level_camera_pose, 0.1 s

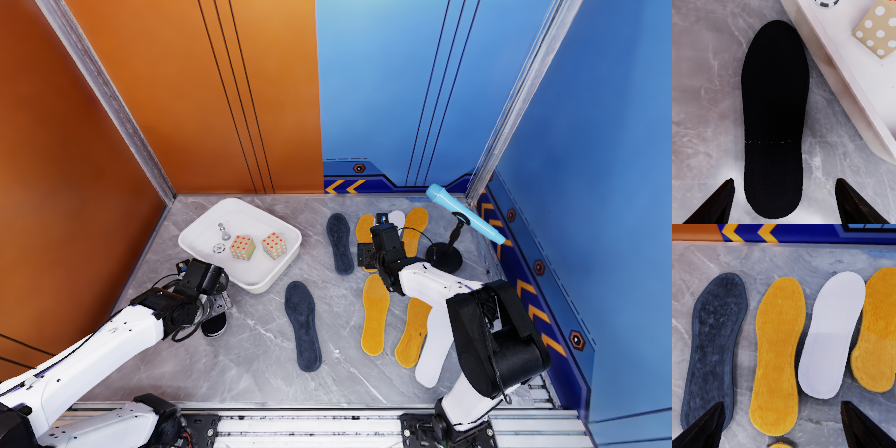R 118 693 496, -5 66 75, 100 0 6, 81. L -335 699 326, -23 86 46, 87 -3 48, 76. Camera 788, 0 76 65, 100 1 0
R529673374495566575600500506081 L416675331477586546587497548076

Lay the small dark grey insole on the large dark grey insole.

R523677374496578563600499508080 L417669326473586544586500552076
